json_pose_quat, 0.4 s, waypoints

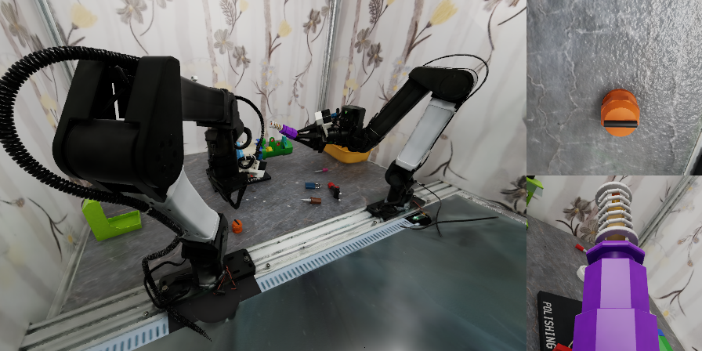R 265 -78 197, 38 93 1, 76 -32 57, 16. L 122 210 102, 0 -8 -100, -98 -21 1, 43. Camera -328 326 430, 80 -37 -48, -42 -91 0
{"right": {"position": [0.265, -0.078, 0.197], "rotation": [0.205, -0.440, -0.547, -0.682], "gripper": 0.016}, "left": {"position": [0.122, 0.210, 0.102], "rotation": [0.029, 0.777, -0.628, 0.026], "gripper": 0.043}}

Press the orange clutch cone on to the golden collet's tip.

{"right": {"gripper": 0.000}, "left": {"position": [0.113, 0.221, 0.096], "rotation": [0.006, 0.777, -0.629, 0.005], "gripper": 0.044}}
